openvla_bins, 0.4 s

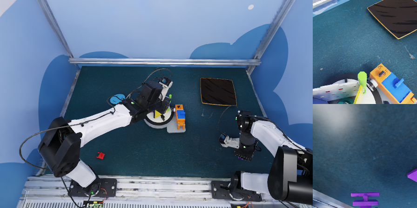R 404 241 797, 27 69 67, 57 -68 47, 9. L 42 -26 802, 50 -22 84, 79 51 -34, 29. Camera 847, 0 -57 -82

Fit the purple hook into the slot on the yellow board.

97 105 124 120 114 168 0 96 144 122 121 143 165 83
